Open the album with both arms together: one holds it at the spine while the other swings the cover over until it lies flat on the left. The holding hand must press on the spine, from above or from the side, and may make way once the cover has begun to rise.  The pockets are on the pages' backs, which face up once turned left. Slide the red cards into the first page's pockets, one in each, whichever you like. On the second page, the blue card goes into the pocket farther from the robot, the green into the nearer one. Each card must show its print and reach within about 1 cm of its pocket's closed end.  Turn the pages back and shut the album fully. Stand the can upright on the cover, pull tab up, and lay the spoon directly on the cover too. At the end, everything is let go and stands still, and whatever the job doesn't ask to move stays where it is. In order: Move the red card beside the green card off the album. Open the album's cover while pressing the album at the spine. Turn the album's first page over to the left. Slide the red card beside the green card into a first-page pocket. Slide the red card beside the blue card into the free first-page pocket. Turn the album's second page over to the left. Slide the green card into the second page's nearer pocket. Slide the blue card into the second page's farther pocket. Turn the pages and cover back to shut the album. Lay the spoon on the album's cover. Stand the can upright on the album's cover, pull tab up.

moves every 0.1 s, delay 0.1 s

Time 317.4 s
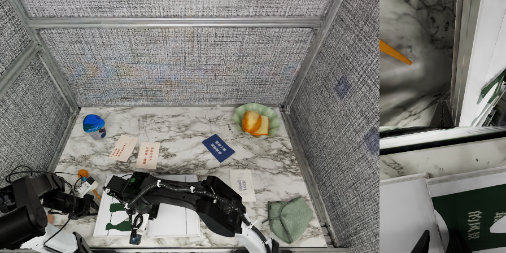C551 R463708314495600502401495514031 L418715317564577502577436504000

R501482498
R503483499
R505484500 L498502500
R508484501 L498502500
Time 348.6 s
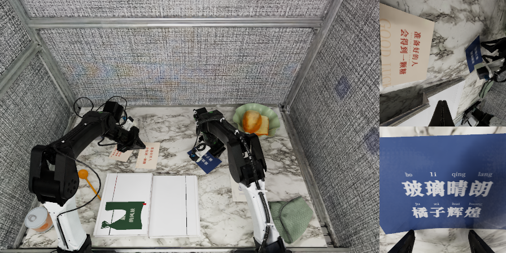C551 R530718390516598509439503579068 L454691377560579511578439516000

R506464484
R504479490
R502495495
R502503496
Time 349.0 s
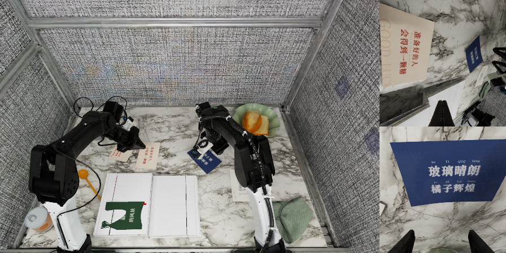C551 R532707387515598512439500579068 L454691377560579511578439516000

R501502497
R501501498
R501501498
R501501499
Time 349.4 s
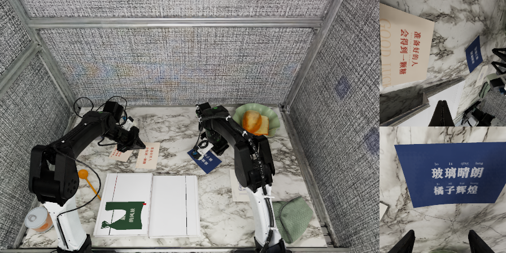C551 R532707386515598511439501579068 L454691377560579511578439516000

hold
hold
hold
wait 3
R499500489501499505488 L514505504500499500500
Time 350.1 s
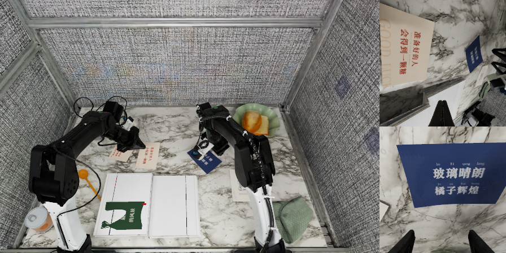C551 R532707386514598510438501579068 L454691377560579511578439516000

R498498478502498511488 L527510508500497500500
R496493468504497517474 L552518516501494499500
R490482472510496523481 L568525524502491499500
R486479483513496522481 L577528531502487499500
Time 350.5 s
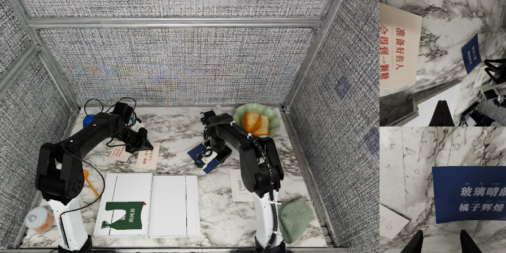C551 R534710374508600504438501578042 L466695378561579509577439517000

R485484491512496520491 L578528537503485499500
R485490503510497514495 L568521539504484499500
R489495507507498509500 L558515538505484498500
R491495510506499506500 L540508532505485498500
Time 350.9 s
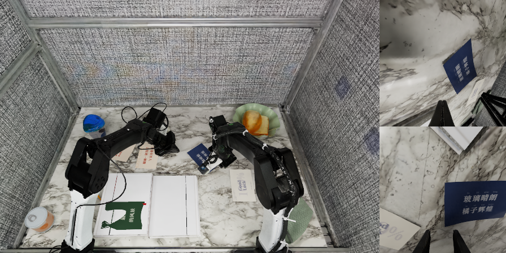C551 R533707367492599511437486576029 L492706383560579511576439522000

R493494509505499504500 L529506527504487499500
R495494507504500503500 L513502521504489500500
R496494506504500503500 L505499518504492500500
R497494505503500502500 L499499513503494500500
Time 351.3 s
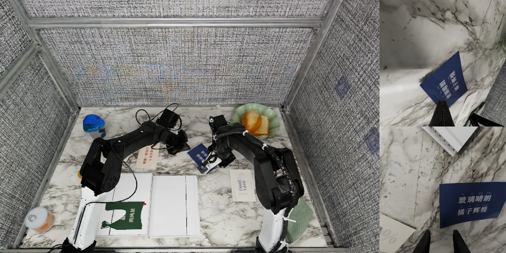C551 R531707368489599513436483575029 L501709388560578517574438527000

R498495504 L498499511503495500500
R499497502 L499499511503496500500
R500498502 L499499510503496500500
L499499508503497500500
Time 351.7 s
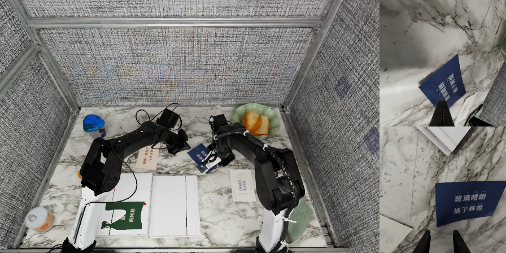C551 R531706369487598514437481575029 L501708389560578519573438528000

L499499506
L499500503
hold
hold
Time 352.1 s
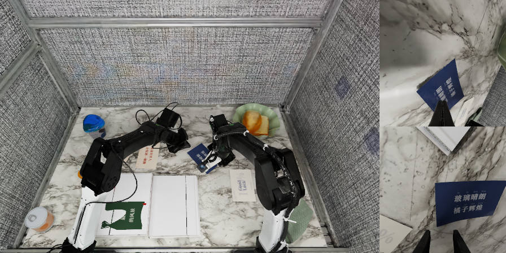C551 R531706369487598515437481575029 L502708391559577522572437528000

L500502498
L499502498
L499502498
L499502498
L500502498
L499502498
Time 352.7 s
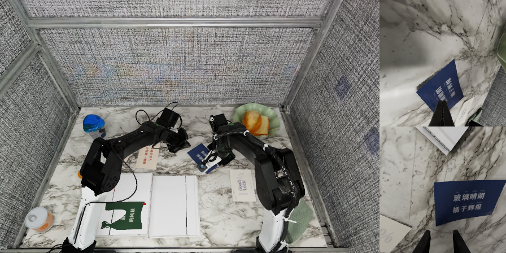C551 R531705370487598515437480575029 L502708391559577523572437528000

L499502499
L499502498
R499512500 L507511502
R499521500 L513519504
R499528500 L516522508
R499530498 L517515508
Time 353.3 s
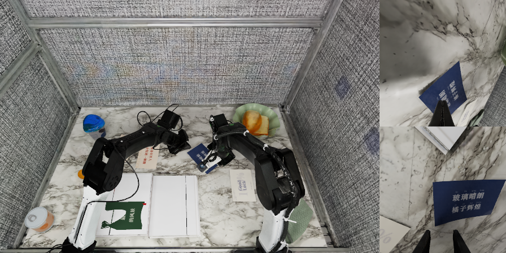C551 R531706370487598516437479575029 L502713391558578521573438529000

R499531498 L516504510
R499532498 L513497512503500498500
R500533497497500499500 L511496513504500498500
R500530496497500499500 L508499511503500498500
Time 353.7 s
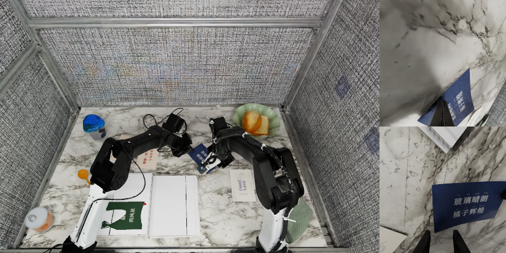C551 R530710371486598517437478574029 L506718392558579520573439530000

R500528496497500499500 L506502507
R500527496497500499500 L505502506
R500527495496500499500 L504502505
R500527494496500499500 L504505504
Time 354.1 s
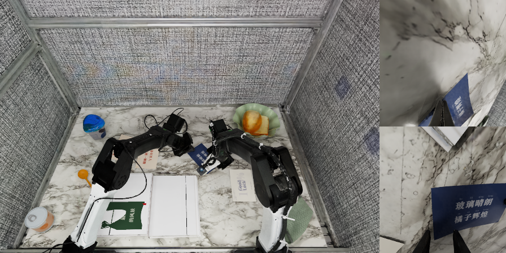C551 R530713371486597518437477574029 L506719394559578521573438529000

R501527493496500499500 L503507502
R501524493496500499500 L502507502
R501522493496500499500 L501507500
R501520493496500499500 L501507499
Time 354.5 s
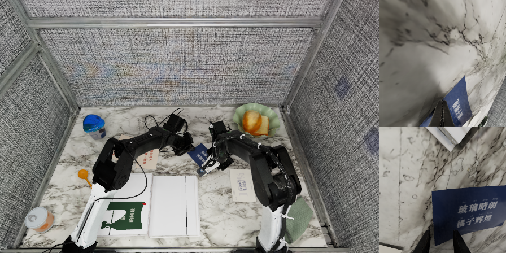C551 R530715371486597518437477574029 L507719395560577523572436528000

R501520493496500499500 L501507499
R501520492495500498500 L501507499
R501520492495500498500 L501507499
R501517492496500499500 L500506498
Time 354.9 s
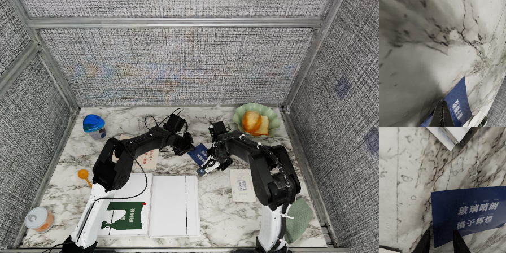C551 R530717371487598517437478574029 L507719395560577523572436527000

R501510495 L500506498
R499503499 L499506498
R499503498 L499506498
R499503498 L498506497
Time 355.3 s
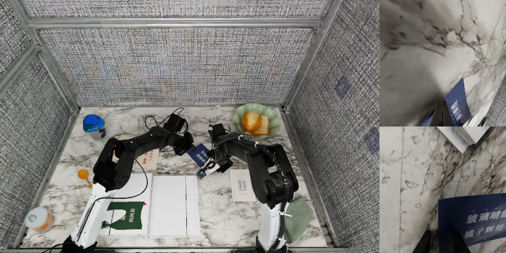C551 R531719370487598515436480575029 L508719395560576523571435527000

R500503498 L498506496
R500503498 L498506496
R500503498 L498506496
R499503498 L498505497
R499503498 L498506497
R499503498 L498505497
R500503498 L498505497
R499502500 L498505497
R498502501 L498506497
R497502502 L498506497
R496502503 L498505497
R496502504 L498505497
R496502505 L498505497
R495502506 L498506497
R495502506 L498505497
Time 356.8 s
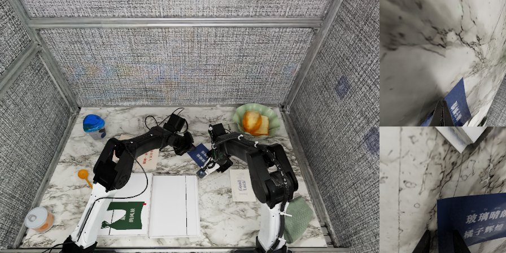C551 R530719370487598515437480575029 L508719395560576523571435527000

R495502506 L498505497
R495502506 L498504498
R494502506 L499504498
R494502505 L499504498
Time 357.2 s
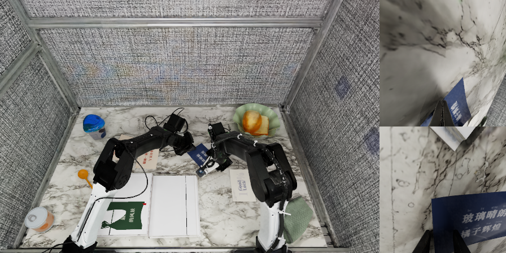C551 R530719372487598515437480575029 L508719395560576523571435527000

R494502505 L499504498
R494502504 L499504498
R494501504 L499504498
R494501505 L499504498
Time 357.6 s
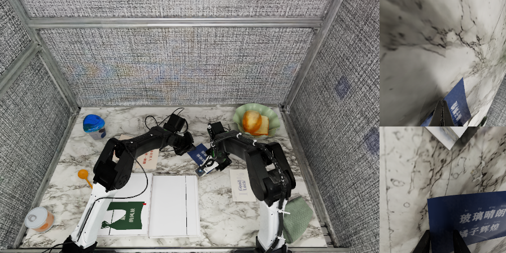C551 R530719372487598515437480575029 L508719395560576523571435527000

R493501506 L499504498
R493500506 L499504498
R492500507 L499504498
R492499507 L499504498
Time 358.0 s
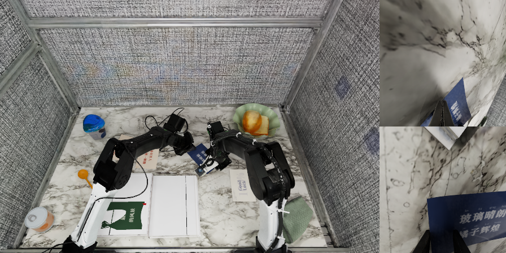C551 R530719372488598514437481576029 L508719395560576523571435527000

R491498508 L499504498
R491498508 L499504498
R491497509 L499504498
R490497509 L499504498
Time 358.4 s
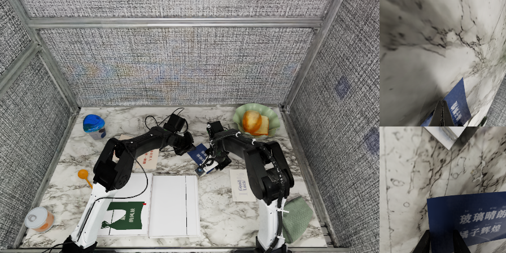C551 R529719372488598513437483576029 L508719395560576523571435527000

R490496509 L499504498
R490495510 L499504498
R489494510 L499504498
R489493510 L499504498
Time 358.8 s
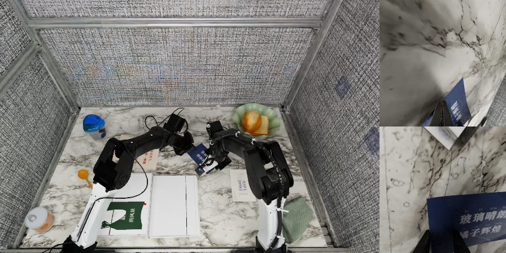C551 R529719372489599512437483576029 L508719395560576523571435527000

R489491511505499503500 L499504498
R488488512508499505500 L499503498
R487486513511499508500 L499503498
R487483513514499510500 L499503498
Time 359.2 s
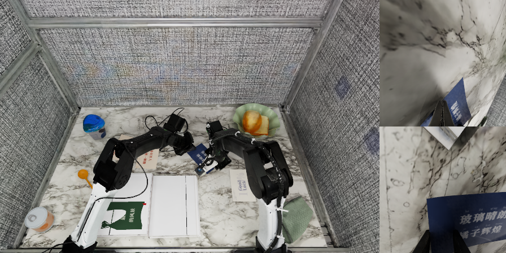C551 R529719372489599513437483576029 L508719395560576523571435527000

R486480514516499513500 L499503498
R485477515517499515500 L499502498
R484474516518499516500 L499502498
R484472517518499516500 L499502498
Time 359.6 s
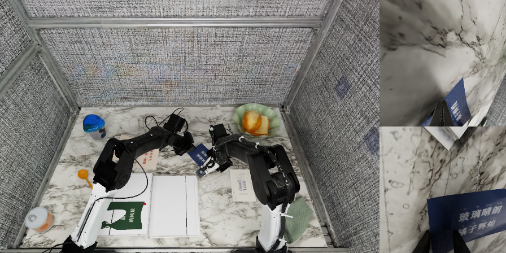C551 R529719372483596522439472574029 L508719395560576523571435527000

R483471518516498514500 L499502498
R483469519517498514500 L499502498
R482466520518498515500 L499502498
R482464521520498516500 L499501498
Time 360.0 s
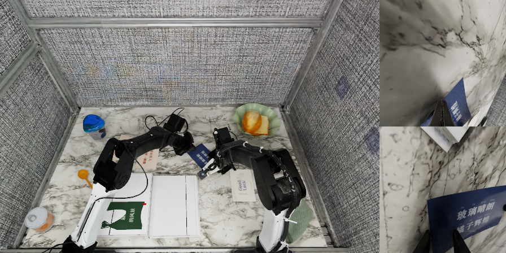C551 R529719372476593529441463572029 L508719395560576523571435527000

R482465522517499514500 L499501498
R483465522515499512500 L499501498
R483466522513499510500 L499501498
R484466522513498509500 L499501498
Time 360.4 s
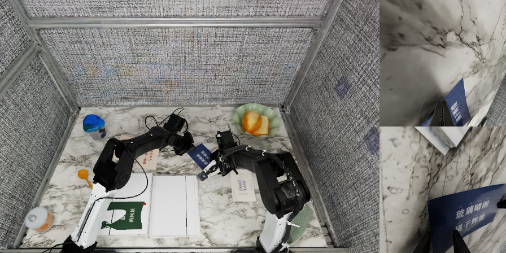C551 R529718372472590533444456570029 L508719395560576523571435527000

R484466522513498509500 L499501498
R484466522513498509500 L499501498
R485468522513498508500 L499501497
R487473521512499506500 L499502496
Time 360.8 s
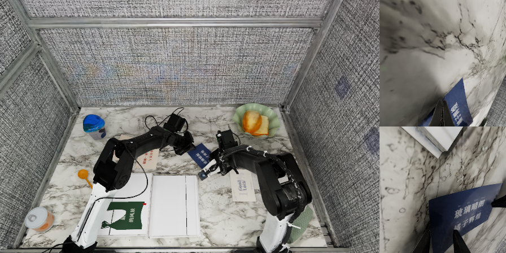C551 R528716372469588535445453569029 L508719396560576524571435527000

R490480520510499505500 L499502494
R492486517508499503500 L500503492496501500500
R493489514506499502500 L500503491496502500500
R496492511505499501500 L500504490495502500500
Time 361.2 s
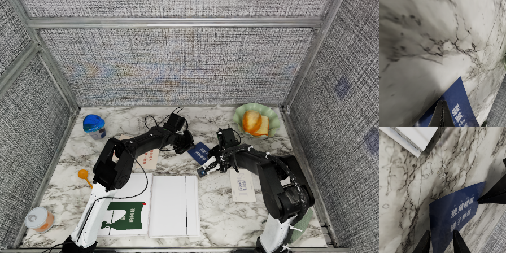C551 R526711375465584540447446565029 L507719398559576527571435527000

R499499503 L500505488495502501500
R504508494497501497500 L500506487494502501500
R507513489494501496500 L500507486494502501500
R507514488494501496500 L500507486494503501500
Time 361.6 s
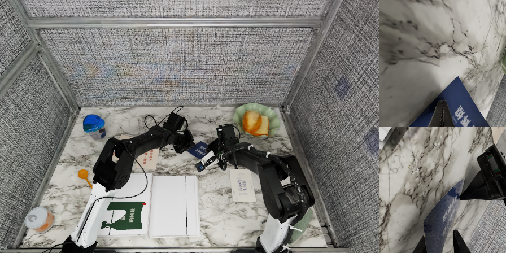C551 R523707380461579547448439560029 L507718398560575528571434526000

R507514488494501496500 L500507486494503501500
R507513489494501496500 L500507486494503501500
R507513489494501496500 L500507486494502501500
R507512490495501497500 L500506486494502501500
R507510493496501497500 L500506487494502501500
